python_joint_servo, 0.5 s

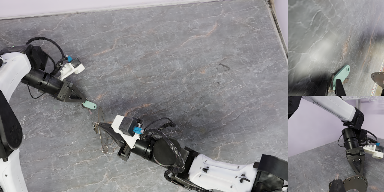R joints 57 104 36 67 -3 7, 252 96 168, 51 86 -1, 86 -50 -12, 2. L joints 0 143 109 -80 44 42, 390 194 15, -29 -69 -66, -41 -53 74, 9. Camera 127 3 741, 33 -3 -94, -11 -99 0
right.servo_j([0.996, 1.820, 0.627, 1.167, -0.046, 0.124])
right.gripper.move(0.002)
left.servo_j([0.003, 2.494, 1.907, -1.393, 0.762, 0.740])
left.gripper.move(0.009)

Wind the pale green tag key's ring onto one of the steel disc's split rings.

right.gripper.move(0.000)
left.servo_j([0.002, 2.498, 1.921, -1.410, 0.759, 0.750])
left.gripper.move(0.000)
